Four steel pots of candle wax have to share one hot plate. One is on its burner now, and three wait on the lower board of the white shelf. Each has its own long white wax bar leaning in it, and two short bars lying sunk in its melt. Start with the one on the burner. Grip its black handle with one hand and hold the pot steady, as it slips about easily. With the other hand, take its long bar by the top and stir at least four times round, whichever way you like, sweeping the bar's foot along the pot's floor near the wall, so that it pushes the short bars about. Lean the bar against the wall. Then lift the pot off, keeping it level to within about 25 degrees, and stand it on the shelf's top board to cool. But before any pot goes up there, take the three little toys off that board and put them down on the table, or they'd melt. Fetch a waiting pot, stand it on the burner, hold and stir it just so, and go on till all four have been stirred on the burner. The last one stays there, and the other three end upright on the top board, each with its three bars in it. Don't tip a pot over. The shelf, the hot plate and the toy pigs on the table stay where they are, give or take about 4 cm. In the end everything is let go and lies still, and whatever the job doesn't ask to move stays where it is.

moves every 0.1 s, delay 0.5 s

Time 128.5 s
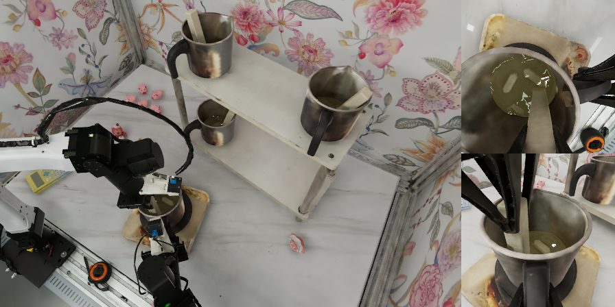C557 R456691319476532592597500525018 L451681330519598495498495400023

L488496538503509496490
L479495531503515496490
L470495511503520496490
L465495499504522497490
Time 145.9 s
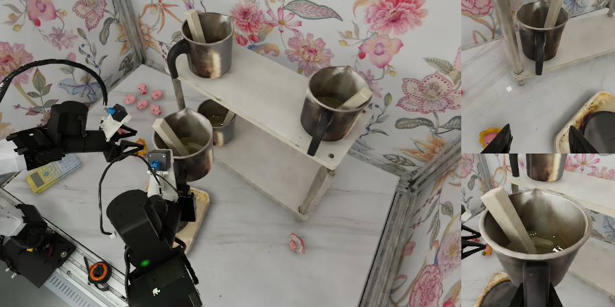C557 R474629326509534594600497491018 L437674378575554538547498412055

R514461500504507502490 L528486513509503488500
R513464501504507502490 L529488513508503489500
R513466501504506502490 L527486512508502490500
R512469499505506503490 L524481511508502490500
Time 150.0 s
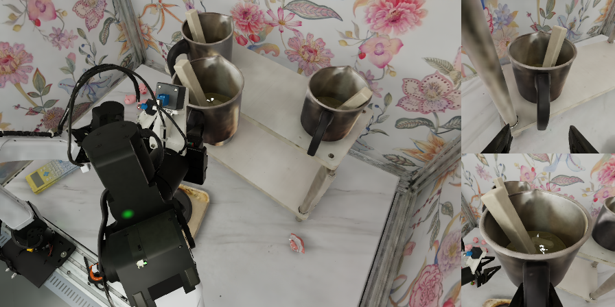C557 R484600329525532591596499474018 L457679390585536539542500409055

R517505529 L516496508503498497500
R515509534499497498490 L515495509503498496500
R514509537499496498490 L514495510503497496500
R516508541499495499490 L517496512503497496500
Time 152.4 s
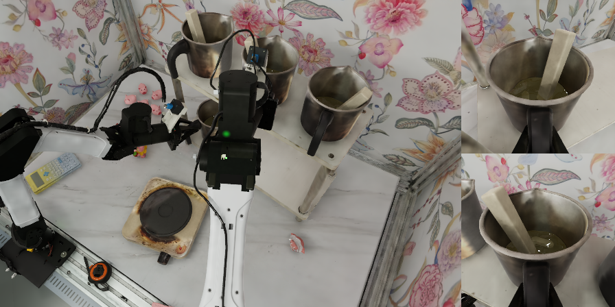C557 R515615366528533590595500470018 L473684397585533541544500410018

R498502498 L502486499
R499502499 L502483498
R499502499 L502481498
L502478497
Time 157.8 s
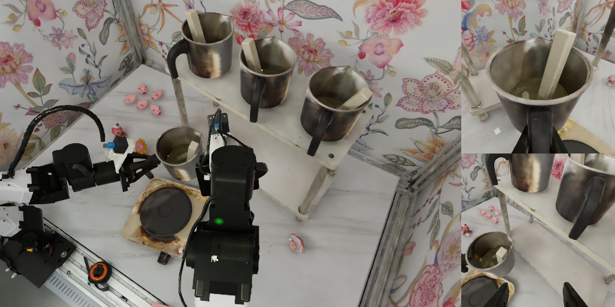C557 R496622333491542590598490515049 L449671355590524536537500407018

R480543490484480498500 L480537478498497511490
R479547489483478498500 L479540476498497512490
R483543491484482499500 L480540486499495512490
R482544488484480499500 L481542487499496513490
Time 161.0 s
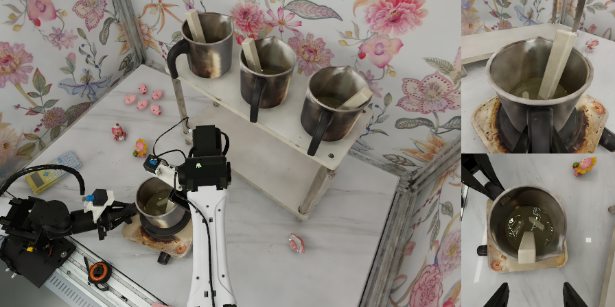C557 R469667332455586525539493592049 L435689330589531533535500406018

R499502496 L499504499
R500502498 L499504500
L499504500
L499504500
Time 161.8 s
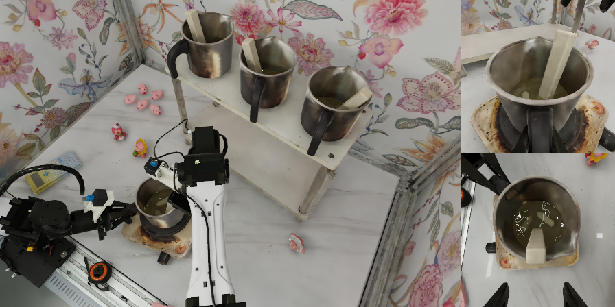C557 R469670329456588517540502592049 L435689330589531533535500406018

R488515509503500500492 L499504499
R490514512504501500495 L499504500
R493512513504501500500 L499504500
R494509513504501500500 L499504500
R496505512504501499500 L499504499
R497506510503501499500 L499504500
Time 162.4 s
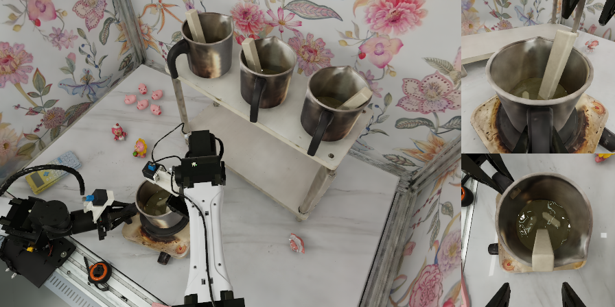C557 R466675328455588514539504592042 L435689330589531533535500406018

R497507509 L499503500
R497508508 L499503500
R496509508 L499503499
R497507508 L499503500
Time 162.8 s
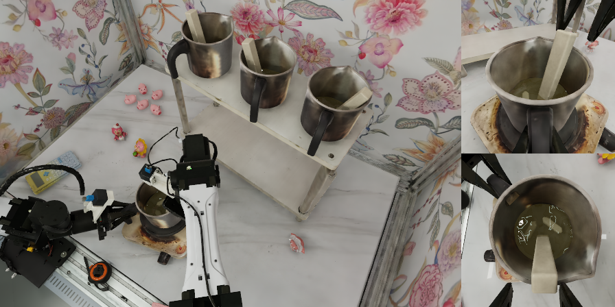C557 R463678330455588516539503592042 L435689330589531533535500406018

R498505508 L499503500
R499502508 L499503500
R500501507 L499503500
R500501506 L499503500
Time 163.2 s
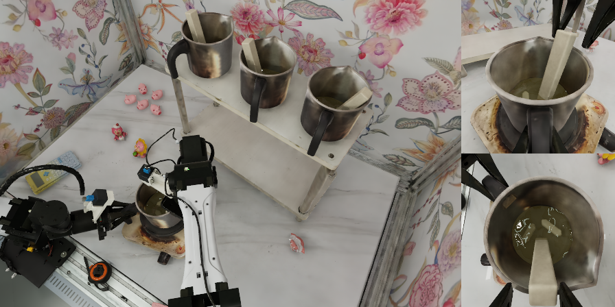C557 R462680330456588516539503592042 L435689330589531533535500406018

R500501506 L499503500
R500501505 L499503499
R500501503 L499503499
L499503500
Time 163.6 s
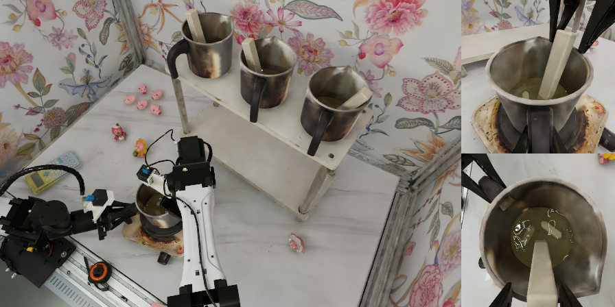C557 R462681331456588516539503592042 L435689330589531533535500406018

L499503500
L499502500
hold
hold
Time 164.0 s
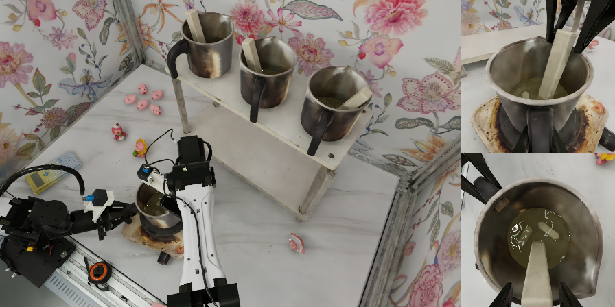C557 R462681332456588518540501592042 L435689330589531533535501406018

hold
hold
R500499500500500500460
R500499500500500500460
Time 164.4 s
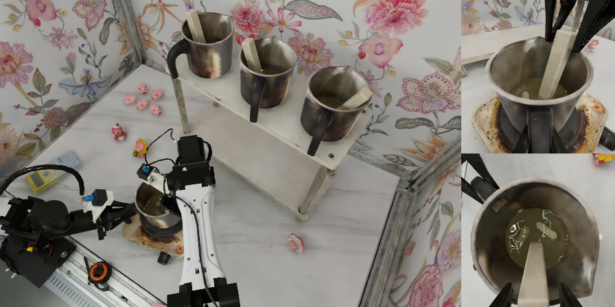C557 R462681332456588518540501592042 L435689330589531533535501406018

R500499500500500500478
R500499500500500500478
R500499500500500500478
R498499499498504499490
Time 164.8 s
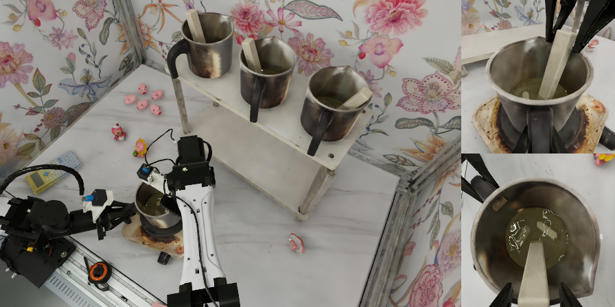C557 R462682332456588518540501592022 L435689330589531533535501406018

R497499499497509497490
R495498498494516495490
R495498497492521493490
R496498496491525492490
R498498496490527491490
R499498498490528491490
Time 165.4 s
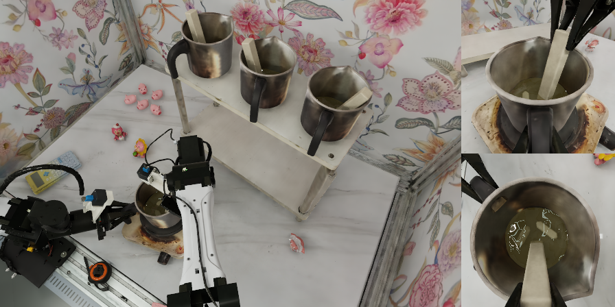C557 R461682332457588519542501591023 L435689330589531533535501406018

R500498499490529491490
R502498499491527492490
R503497498492525492490
R494497495494518494490
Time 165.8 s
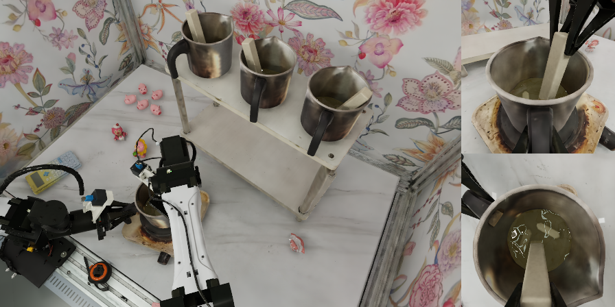C557 R457681331467592519558504581023 L435689330589531533535501406018

R484497493497511496490
R475497500499507498490
R472498509500506499490
R478498524500507500490
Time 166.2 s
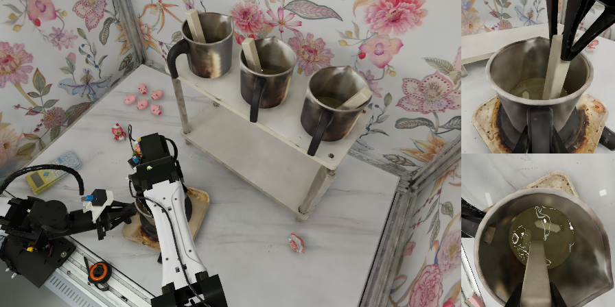C557 R455681331479596518576505565023 L435689330589531533535501406018

R481497531500506502490
R492497535499504503490
R504497535499504502490
R523496524499501501490
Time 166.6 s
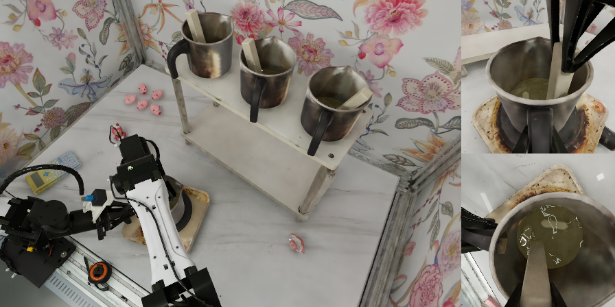C557 R449681330486597517582502558023 L435689330589531533535501406018

R536496517500498501490
R542496501500490501490
R541496489501483500490
R532496472501478499490
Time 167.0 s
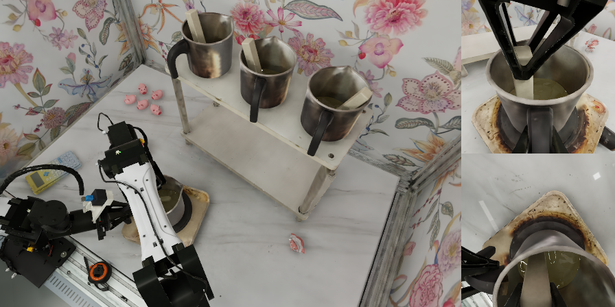C557 R444681340486597517584503554023 L435689330589531533535500406018

R524496463502476498490
R510496461502476496490
R498496463502476497490
R483496476502476498490
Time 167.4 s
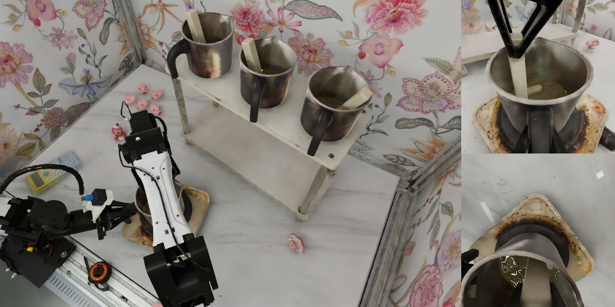C557 R454681344481597516582506557023 L435689331589531533535500406018

R471496483502475499490
R466497497502475500490
R468497509502476501490
R475498524501480501490
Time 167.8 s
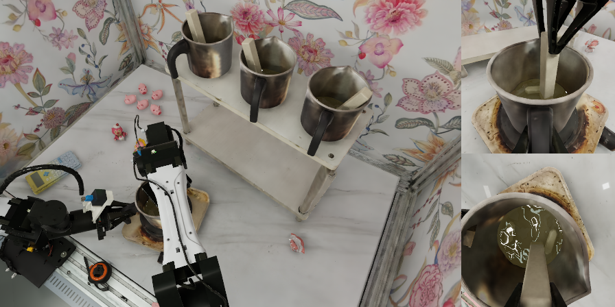C557 R458681333479597512568505573023 L435689330589531533535501406018

R481498530500482501490
R497497531500487501490
R510497528499491501490
R522496525501494503490
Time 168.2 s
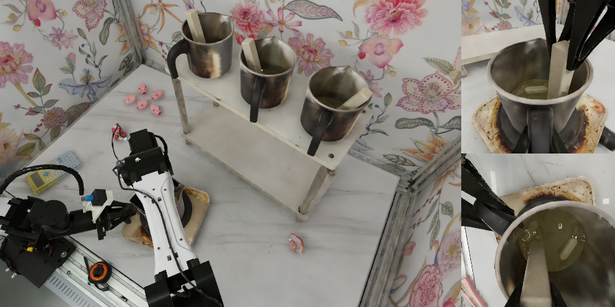C557 R449681331479597509549503587023 L435689330589531533535501406018

R532496522502497504490
R536496501500497503490
R535495486500497502490
R527495470500496501490
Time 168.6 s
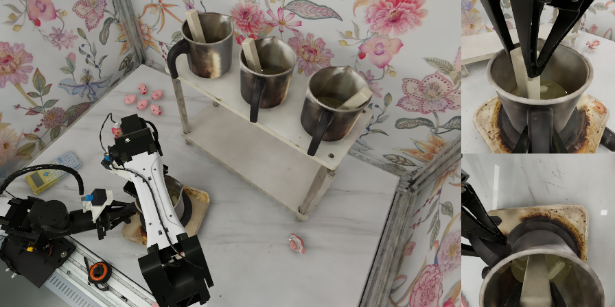C557 R446681340480598504537504593023 L434689331589531534535501406018

R525495462500497499490
R508495461
R494496464
R482496473
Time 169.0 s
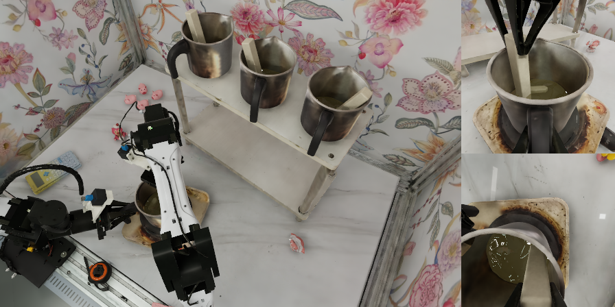C557 R454681345474596506536504593023 L434689331589531534535501406018

R472496478
R470497495
R472497509
R480497525500510499490
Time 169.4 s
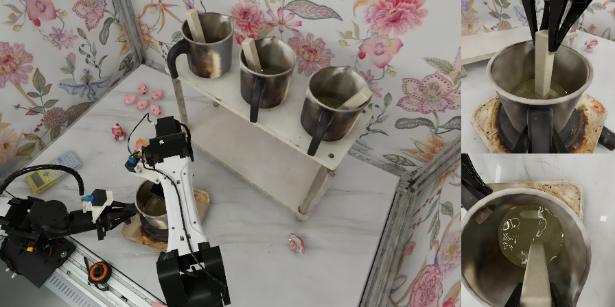C557 R458681335474596507534503594023 L435689330590531532534501406018

R486498533500517499490
R502498534499522499490
R511496537501524500490
R523496533502525501490
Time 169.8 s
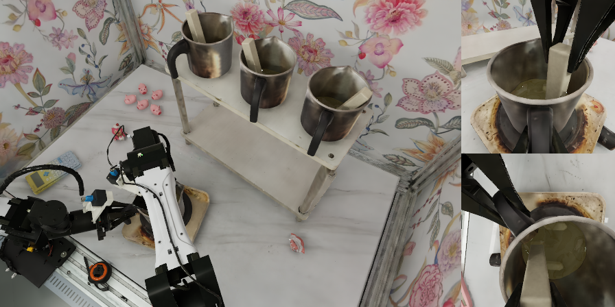C557 R448681330475597504532504595023 L435689330590531532534501406018

R533496528503526501490
R539495513503526501490
R540495498502525500490
R530495493502518499490
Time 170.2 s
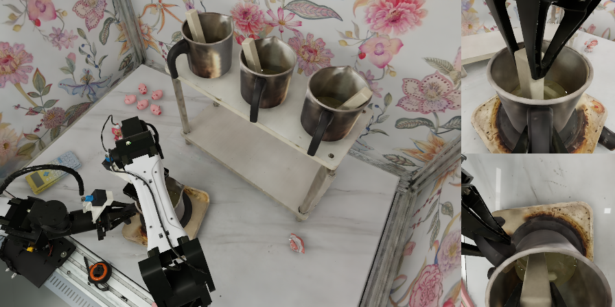C557 R445681338479598505547506588023 L435689330589531533535501406018

R523495486502517498490
R515495482502516498490
R512495478501516499490
R510494482500513498490
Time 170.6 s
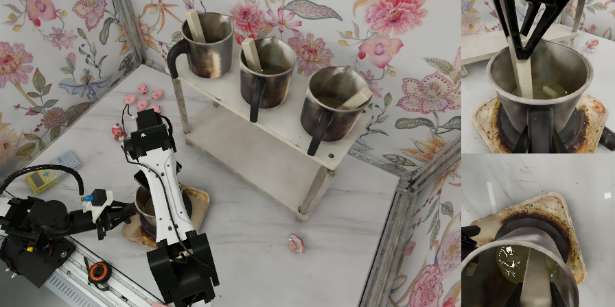C557 R453681343478597511567507574023 L435689330589531533535501406018

R502495488501509499490
R496495492501505499490
R494495492501503499490
R493495492
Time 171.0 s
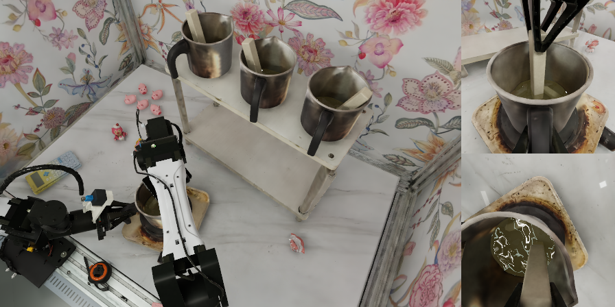C557 R459681337481597515578505563023 L435689330589531533535501406018

R493495492
R493495492
R492495492
R494495493
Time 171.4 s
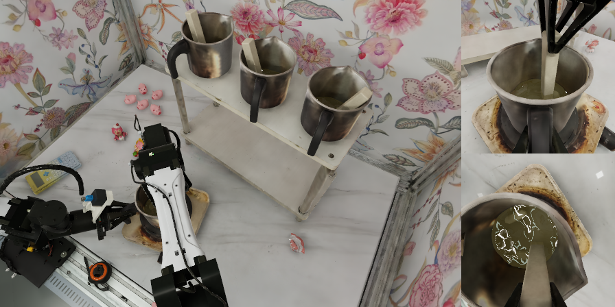C557 R458681335484597516582504558023 L435689330589531533535501406018

R497495494
R499495495
R500495495
R500495495
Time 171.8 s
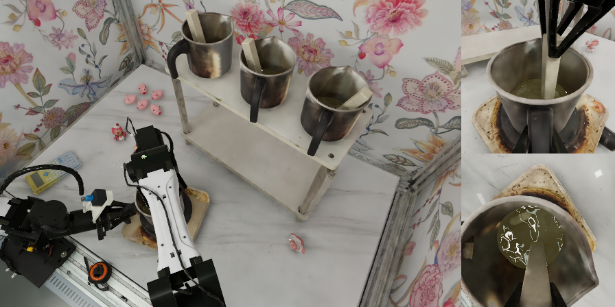C557 R456681334485598516582503557023 L435689330589531533535501406018

R500495495
R500495495
R500495497
R500495498
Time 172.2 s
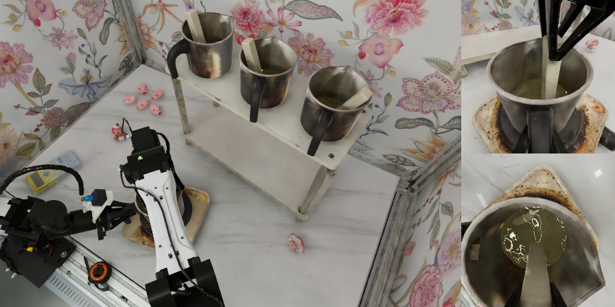C557 R455681334485598516582503557023 L435689330589531533535501406018

R500495499
R500496499
R500497499
R500498500
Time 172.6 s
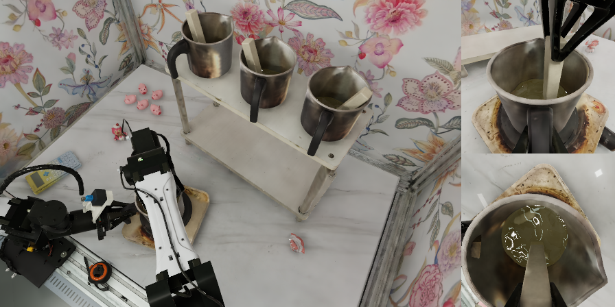C557 R455681333485597516582503557023 L435689330589531533535501406018

hold
hold
hold
R492501494501497502490
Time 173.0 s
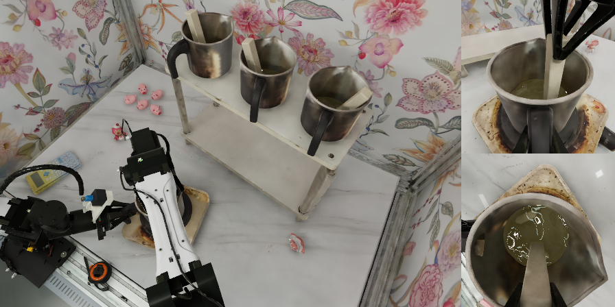C557 R455680332484597516582504557023 L435689330589531533535501406018

R483502488501495503490
R474503495501487503490
R469503506501481502490
R475504524501476502490
R480508537501473501490
R495512540500472500490
R509514537499471499490
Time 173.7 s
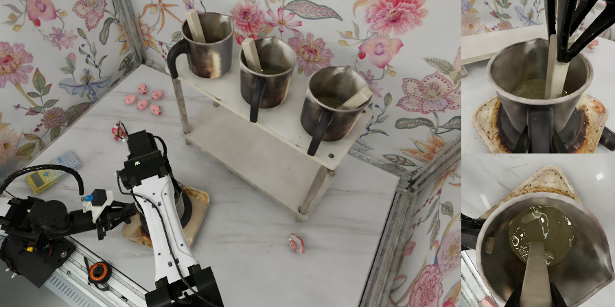C557 R451680329482597516579505561023 L435689330589531533535501406018

R524511528499470500490
R534511518499469500490
R535511501499472500490
R533510488499475500490
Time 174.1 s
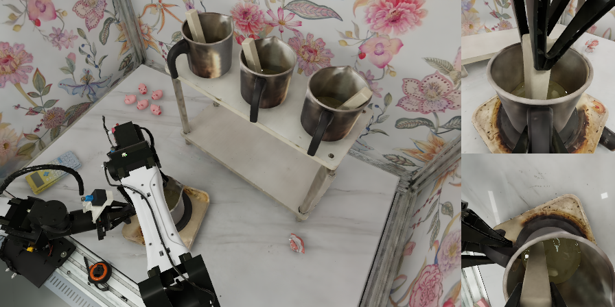C557 R444678338477596514563504577023 L435689330589531533535501406018

R524510474499482501490
R517504464500488502490
R501498465502500501490
R486499470502511501490
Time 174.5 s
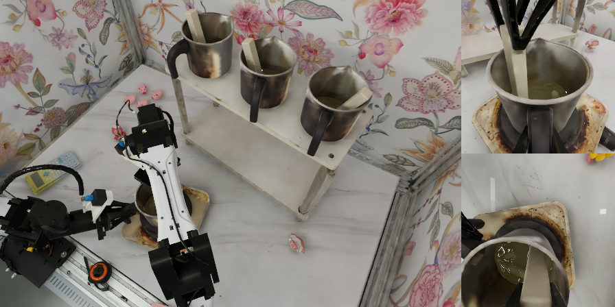C557 R454678345474596508543504590023 L435689330589531533535501406018

R472502485502520501490
R465505494500525500490
R466507507498529500490
R469510516497531500490
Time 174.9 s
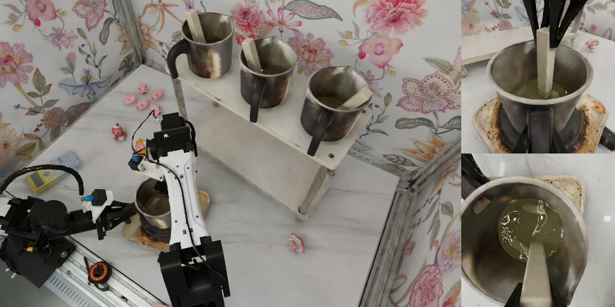C557 R461680334474596502532507595023 L435689330589531533535501406018

R479510532498533499490
R483512541498533500490
R497512547498531500490
R509512546498529499490
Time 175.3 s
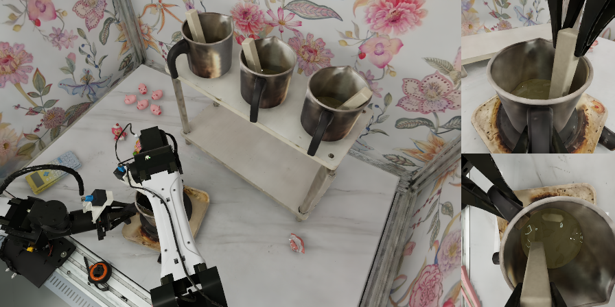C557 R451678328474596508547505588023 L435689330589531533534501406018

R524510536499521499490
R536511526499513499490
R542510510500507499490
R542509498500503499490
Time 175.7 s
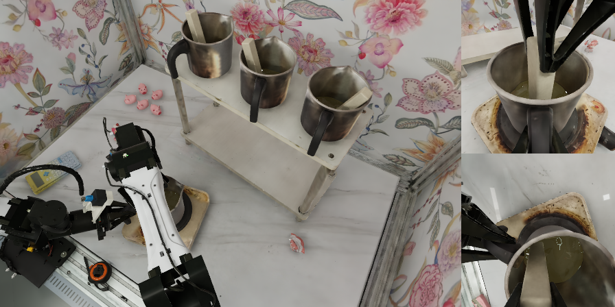C557 R444678336478596514571506571023 L435689330589531533534501406018

R528505481
R516498474503498500490
R505498483504498500490
R490499493505498501490
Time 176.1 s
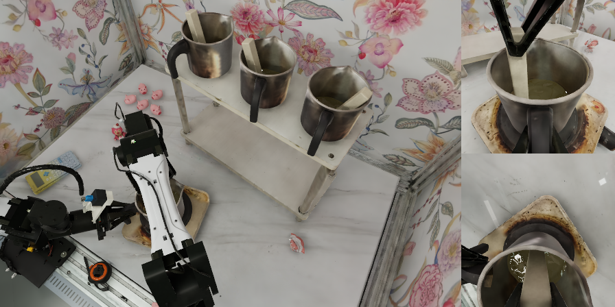C557 R453679343481597516582507557023 L435689330589531533534501406018

R483503498503499499490
R480506499
R488506499508501502490
R499506500514502505490
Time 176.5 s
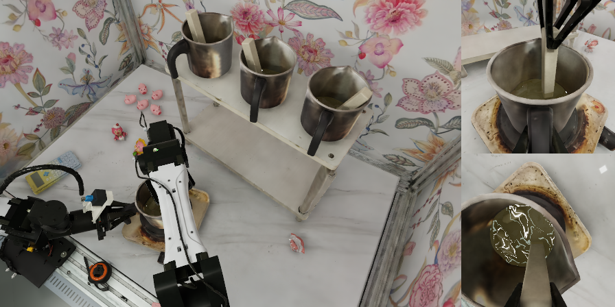C557 R461680334481597515583508555023 L435689330589531533534501406018

R506504500518503506490
R504501504519502507490
R501502509518502508490
R500502510513501506490
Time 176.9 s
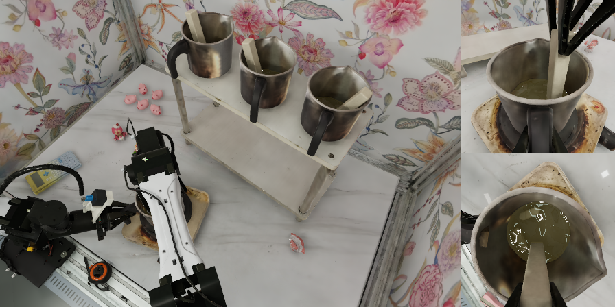C557 R454680330480597515581508558023 L435689330589531533534501406018

R501503508512501506490
R501503505512501506490
R502503503513501507490
R501502503509501505490
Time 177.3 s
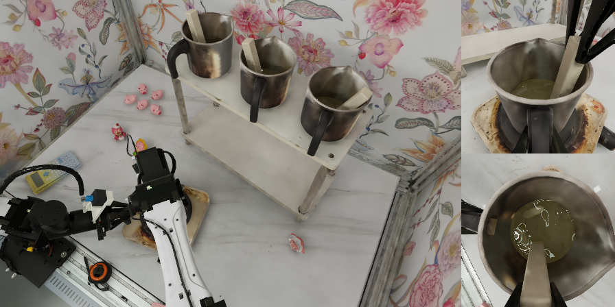C557 R456681326475592530581503558023 L435689330589531533534501406018

R501503504505501503490
R500504505
R500505505
R500504505
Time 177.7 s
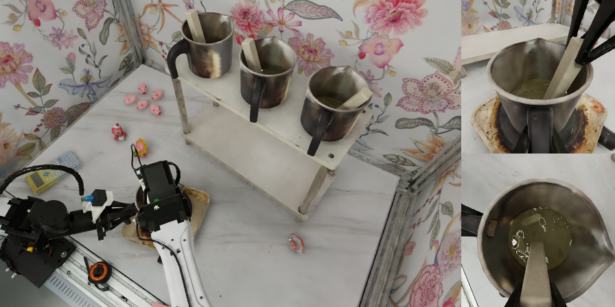C557 R457682326470586541582500558023 L435689330589531532534501406018

R501504505
R501503505
R501502504
R500501504
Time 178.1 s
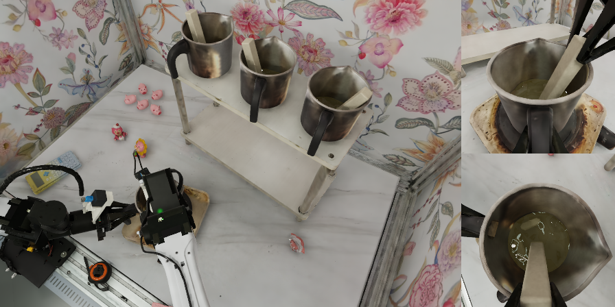C557 R457681326469584544582500558023 L435689330590531532534501406018

R499500503
R499500503
R500500503
R500500503
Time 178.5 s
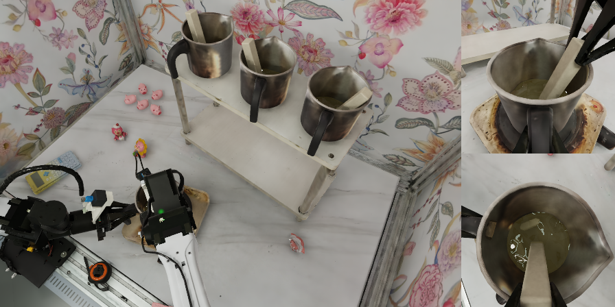C557 R457682326469584545582500557023 L435689330590531532534501406018

R500501502
hold
hold
hold
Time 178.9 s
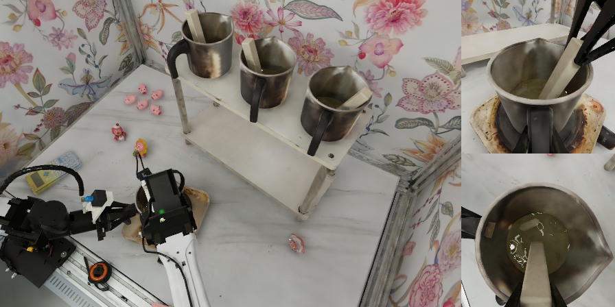C557 R457682326469584545582500557023 L435689330590531532534501406018

hold
hold
hold
R500500500499500500516
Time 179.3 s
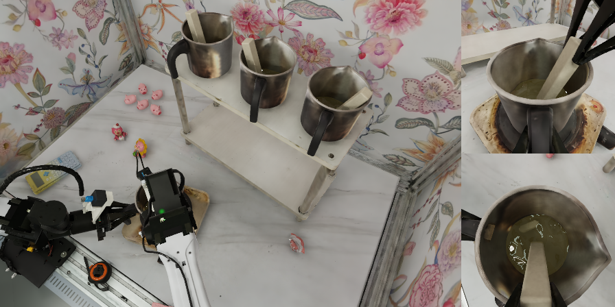C557 R457682327468583545582500557023 L435689330590531532534501406018

R500500500499500500516
R500500500500500500514
hold
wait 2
R502493496 L500500500500500500533
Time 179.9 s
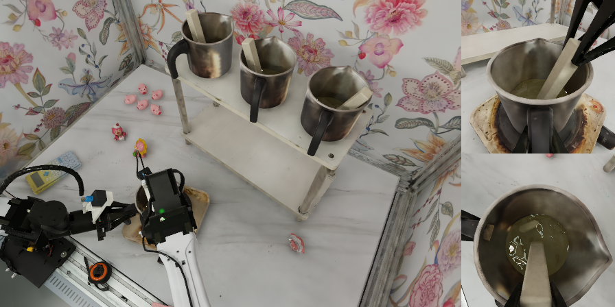C557 R457682327469583545582500557037 L435689330590531532534501406018

R504486493 L500500500500500500533
R508474486 L501500500500500500527
R511461480 L502496499
R512455479 L503494499500501497500
R514457472501503500505 L499491497500501497500
